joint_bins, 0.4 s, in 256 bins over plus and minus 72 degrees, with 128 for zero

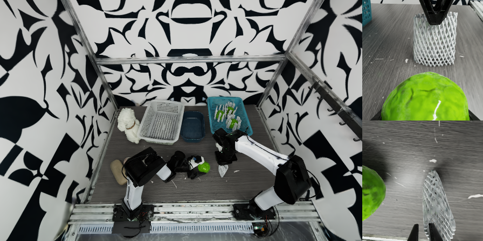R joints 31 89 66 -69 -2 24, 219 -164 99, -3 2 -100, 13 -99 -2, 13. L joints -45 113 33 57 34 13, 220 -61 41, 12 -93 -34, -99 -13 1, 67. Camera -127 63 907, 63 0 -78, -1 -100 0

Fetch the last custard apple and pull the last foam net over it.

128 128 128 128 128 128 36 128 128 128 128 128 128 156
